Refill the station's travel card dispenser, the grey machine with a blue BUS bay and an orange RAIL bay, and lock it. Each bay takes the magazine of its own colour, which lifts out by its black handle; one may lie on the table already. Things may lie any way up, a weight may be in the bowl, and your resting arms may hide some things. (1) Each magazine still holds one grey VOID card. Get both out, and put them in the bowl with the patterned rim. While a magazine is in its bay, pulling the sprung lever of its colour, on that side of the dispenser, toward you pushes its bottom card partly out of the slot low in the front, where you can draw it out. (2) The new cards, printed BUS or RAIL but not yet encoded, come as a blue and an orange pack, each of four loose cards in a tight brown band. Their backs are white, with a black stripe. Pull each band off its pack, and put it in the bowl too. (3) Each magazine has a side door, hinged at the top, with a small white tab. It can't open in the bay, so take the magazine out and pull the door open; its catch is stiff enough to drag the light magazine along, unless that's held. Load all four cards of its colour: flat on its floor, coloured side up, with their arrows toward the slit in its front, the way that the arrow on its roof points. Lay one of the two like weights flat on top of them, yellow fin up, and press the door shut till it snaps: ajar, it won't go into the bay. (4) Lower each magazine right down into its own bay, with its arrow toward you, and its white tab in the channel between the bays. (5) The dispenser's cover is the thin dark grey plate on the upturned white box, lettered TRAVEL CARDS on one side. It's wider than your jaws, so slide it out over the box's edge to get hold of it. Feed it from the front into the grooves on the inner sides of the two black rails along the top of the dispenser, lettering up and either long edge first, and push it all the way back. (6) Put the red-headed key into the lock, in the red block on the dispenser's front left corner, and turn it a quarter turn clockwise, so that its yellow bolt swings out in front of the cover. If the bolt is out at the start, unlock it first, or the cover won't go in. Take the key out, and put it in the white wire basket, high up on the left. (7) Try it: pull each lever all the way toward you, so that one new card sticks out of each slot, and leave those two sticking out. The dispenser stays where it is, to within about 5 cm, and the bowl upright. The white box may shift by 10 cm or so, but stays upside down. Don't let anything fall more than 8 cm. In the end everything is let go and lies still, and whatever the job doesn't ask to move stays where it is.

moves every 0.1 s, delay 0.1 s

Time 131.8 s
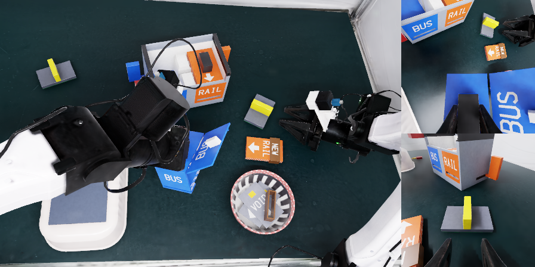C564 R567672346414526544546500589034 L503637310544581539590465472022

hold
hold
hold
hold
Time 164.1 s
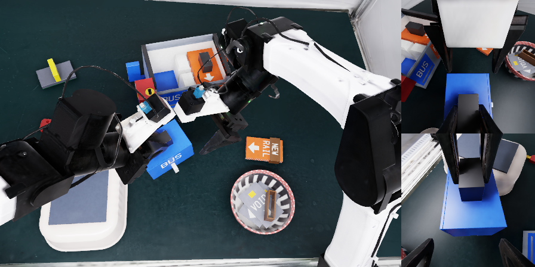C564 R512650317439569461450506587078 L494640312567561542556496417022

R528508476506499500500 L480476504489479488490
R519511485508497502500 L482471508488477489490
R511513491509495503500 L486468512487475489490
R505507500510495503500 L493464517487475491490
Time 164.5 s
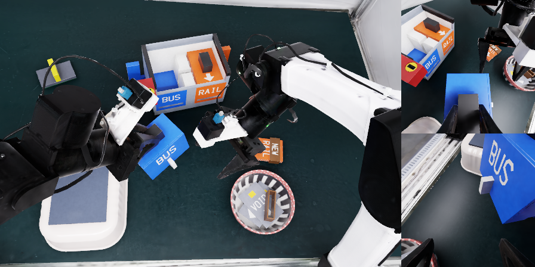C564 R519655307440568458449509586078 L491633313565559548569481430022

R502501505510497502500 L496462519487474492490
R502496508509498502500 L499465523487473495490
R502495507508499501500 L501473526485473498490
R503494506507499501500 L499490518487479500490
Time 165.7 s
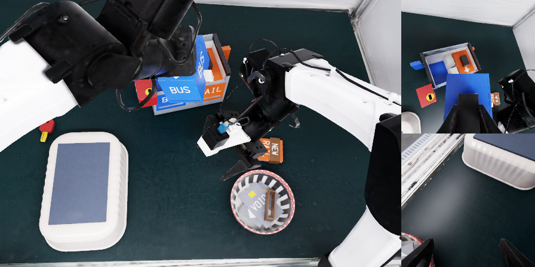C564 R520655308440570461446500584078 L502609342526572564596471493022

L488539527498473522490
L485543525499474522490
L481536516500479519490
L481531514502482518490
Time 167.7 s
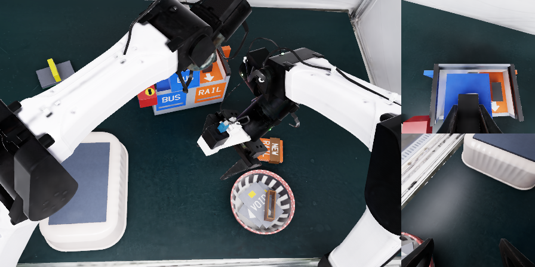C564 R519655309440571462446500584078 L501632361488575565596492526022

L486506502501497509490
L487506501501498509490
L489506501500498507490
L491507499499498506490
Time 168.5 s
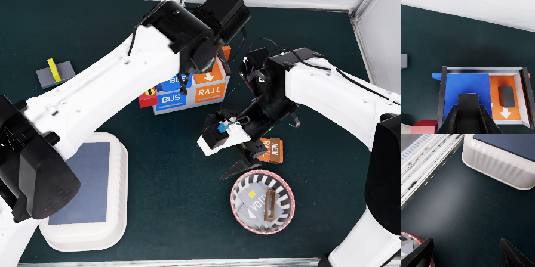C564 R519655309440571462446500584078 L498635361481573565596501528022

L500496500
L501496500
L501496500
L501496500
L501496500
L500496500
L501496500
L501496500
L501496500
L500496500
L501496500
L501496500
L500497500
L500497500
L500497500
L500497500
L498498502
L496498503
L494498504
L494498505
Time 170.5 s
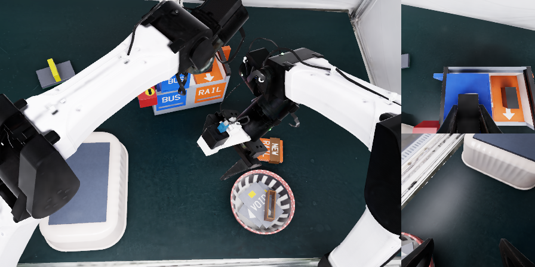C564 R519655309440571462446500584078 L496635362480573565596501528022

L494499505
L496499504
L496500504
L495500504501501498490
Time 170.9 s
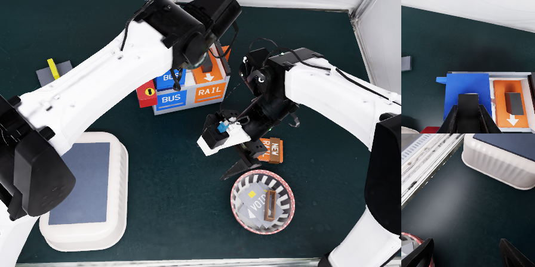C564 R519655309440571462446500584078 L494634364480573565596501528022

L494500504
L495500503
L496500503
L496503502
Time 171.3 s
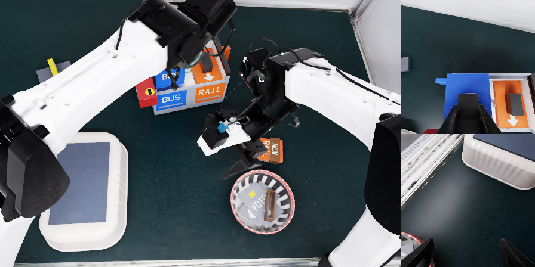C564 R519655309440571462446500584078 L494634364482573565596499527022

L497506502
L497508502
L497511503
L497512503
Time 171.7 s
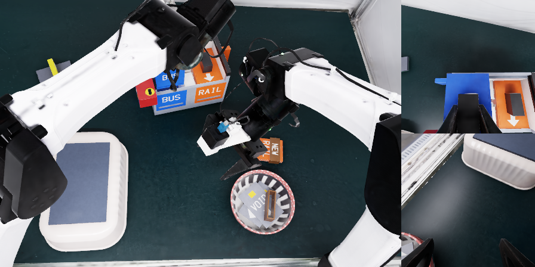C564 R519655309440571462446500584078 L494636364482573566596499527022

L497512502
L498511502
L498510502
L498508501
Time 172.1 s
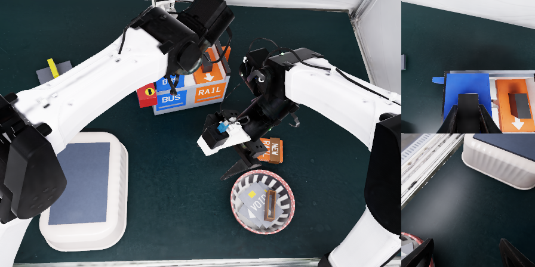C564 R519655309440571462446500584078 L494640364482574565596499527022

L499506501
L500506501
L500506500
L501508499
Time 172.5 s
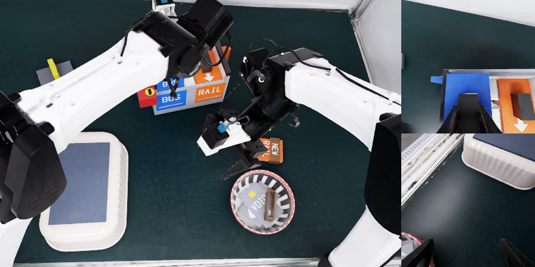C564 R519655309440571462446500584078 L494642364482574565596499527022

L502509499501500500490
L502508499
L503509499
L503510498
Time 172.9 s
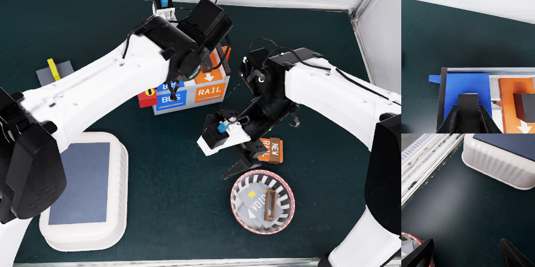C564 R519655309440571462446500584078 L494644364482574565596500527022

L503510498
L502510499
L502510499
L502511499
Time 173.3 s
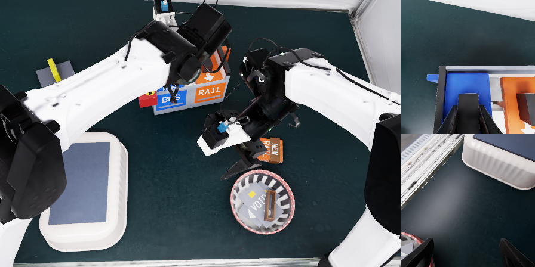C564 R519655309440571462446500584078 L494646364482574565596500527022

L502511499
L502512499
L502512499
L502512499
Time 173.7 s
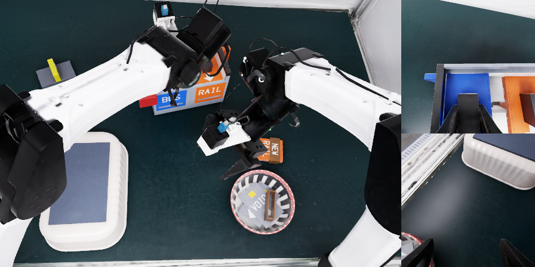C564 R519655309440571462446500584078 L494649364482574565596500527022

L502511499
L502512499
L502513499
L502514499
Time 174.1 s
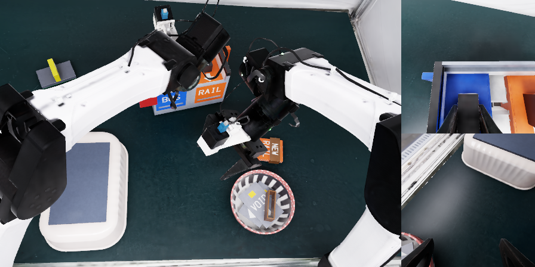C564 R519655309440571462446500584078 L494651364482574565596499527022

L503513499
L503511499
L502509499
L502509499
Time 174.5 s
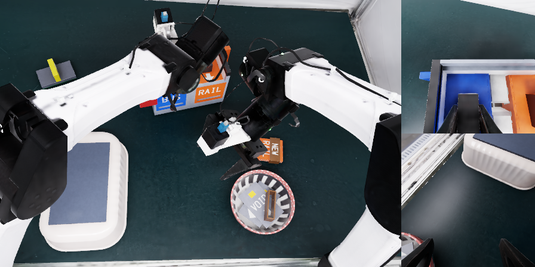C564 R519655309440571462446500584078 L494652364482573565596499527022

L502509499
L501507499
L501505500
L500504500
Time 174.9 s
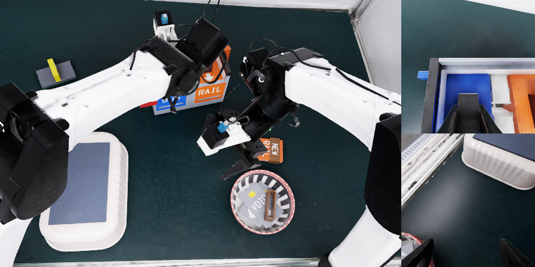C564 R519655309440571462446500584078 L494653364482573566596499527022

L500504500
L500504500
L500504500
L500504500
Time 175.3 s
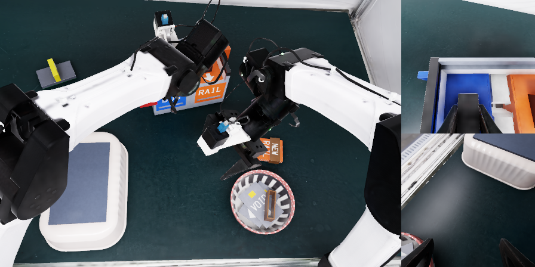C564 R519655309440570462446500584078 L494653364482573566596499528022

L500503500
L500503500
L500503499
L500503499
L500503500
L500503499
L501503499
L501503499
L500503500
L500503500
L500503500
L501503499
L500503499
L500503499
L500503500500500500514
L500503499500500500505
L500502499
L497504497
L499503497
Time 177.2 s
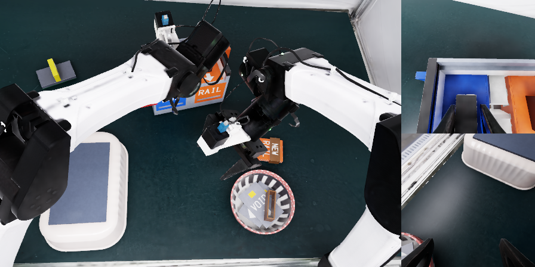C564 R519655309440570462446500584078 L495654364482572567596498528027

L499502497
L499502498
L499491496
L499479495
L499465494498501500507
L498454494499501500507
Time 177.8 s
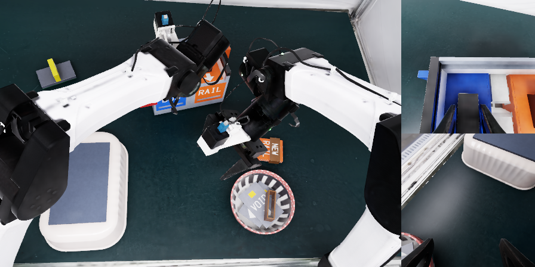C564 R519655309440570462446500584078 L494651363481573566596499528029

R500496509499509500500 L480458496500500499500
R500492519499518500500 L460466498500499499500
R500488528499526500500 L451474498
R499485531501530500500 L449475505502498498500
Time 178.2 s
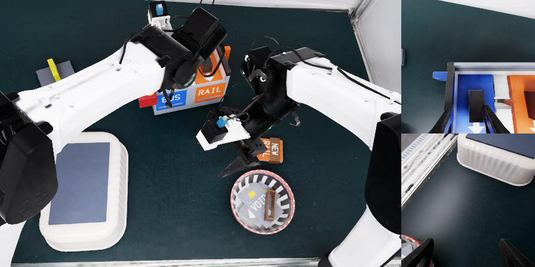C564 R520654312437570467457503590078 L486646361479575563596502529033

R498481533501534500500 L455478509504499496500
R498479537501536499500 L461483508504500496500
R498480539501537499464 L462488507504501497500
R499483540501537498464 L462488509505501496500
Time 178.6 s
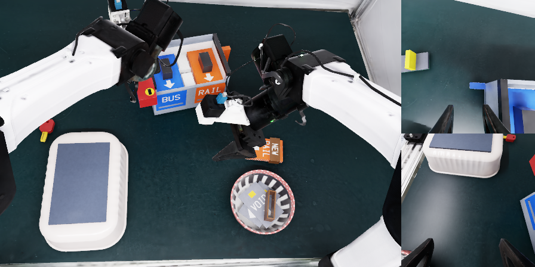C564 R518649320430571487487506599062 L469647362476576561594503534033

R501485539501536498481 L464489509506501496500
R501485540502536498500 L467490510507500496500
R502483542503536497500 L464495511508500497500
R501482541503536497500 L460500512508499497500
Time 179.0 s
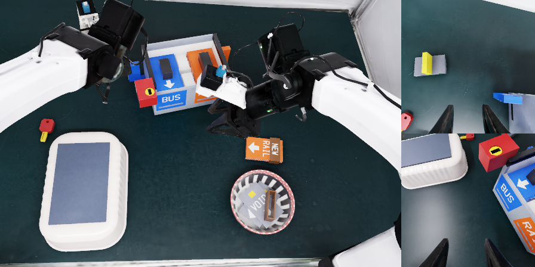C564 R519646330432573507520510597043 L455652363474576560593503537033

R501479542504537497500 L454507513508498498500
R502476545506538498500 L453509516508497498500
R502470548508539498500 L458510517509498498500
R503465551509540499500 L463510518510498498500
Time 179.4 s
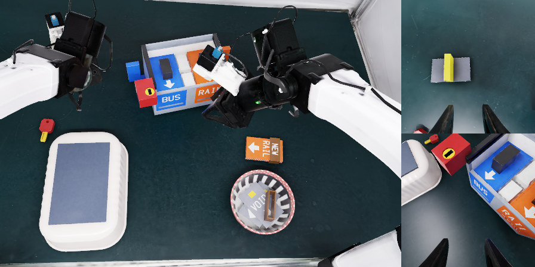C564 R518646337442578523550512585043 L437662363469576557590504543033

R503463551510540499500 L474508517509499498500
R504467550509539499500 L482507516508500499500
R505474546507536499500 L493502514506502499500
R506480541506533499500 L499499510505502499500
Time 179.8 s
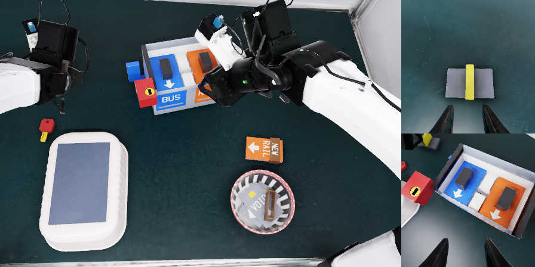C564 R517637348455578543576508565043 L429667365467573560588501547033

R507486530505524499500 L502495508504502499500
R506488520506516499500 L502494507504502499500
R505490514506510499500 L502495505503502499500
R503490512506507499500 L502496504
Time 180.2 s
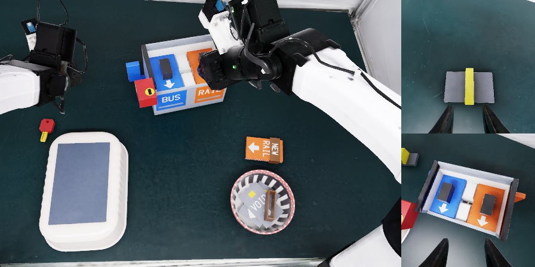C564 R518637352463579549585508552043 L429667366468572562589500546033

R501489511507505499500 L501496503
R500489511507504499500 L500496503
R499489510507503500500 L500497502
R499489510506502501500 L499497501
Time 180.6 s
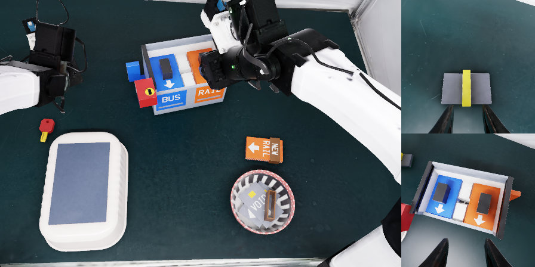C564 R518636353466579552587506549043 L429666367469572563589499545033

R499491508505501501500 L500497500
R499494505503500501500 L500498500
R499497502 L500498500
L500498500
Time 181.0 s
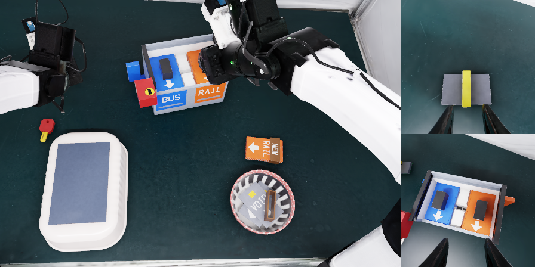C564 R518634355466576555588504548043 L429666367470572563589499545033

L500498500
L500498500
L500498500
L500498500
L500498500
L500498500
hold
hold
L500498500
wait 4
L497504505
L495509510
L495510510
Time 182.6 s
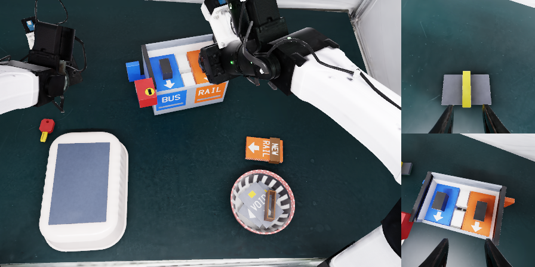C564 R518634356466576555588504548043 L429666367469571563589498545033

L496514513
L498517515
L499519516
L499517514
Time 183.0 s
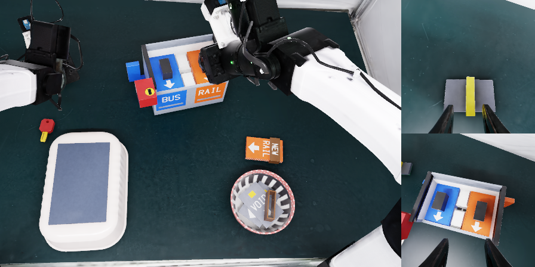C564 R518634356466576555588504548043 L427668369469571563589498546033

L500516513
L500514513
L500515513
L499516513
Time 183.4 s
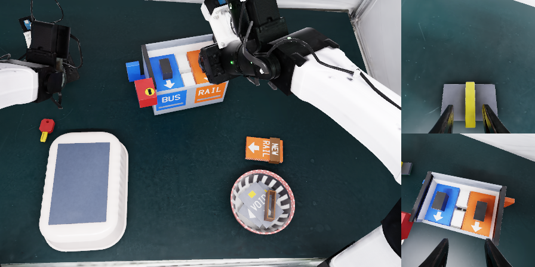C564 R518634356466576555588504548043 L426669371469571563589498546033

L499515511
L500513509
L501511507
L502510507
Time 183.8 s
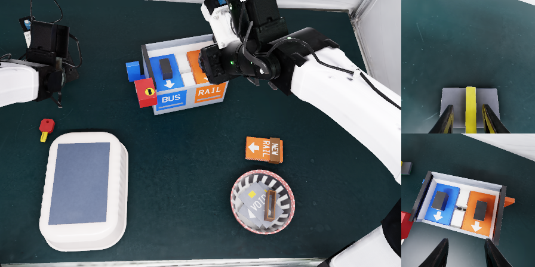C564 R518634355466576555588504548043 L425671372469571563589498546033

L502511507
L501510505
L501506502
L500502501500500501466
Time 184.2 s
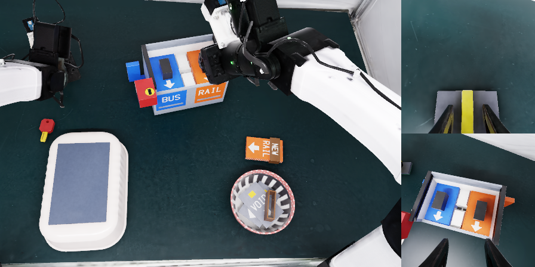C564 R518634355466576555588504548043 L426674374470572563589499545033

L500498502500500501466
L500499501500500501486
L500499500500500501489
L500499500500500500488
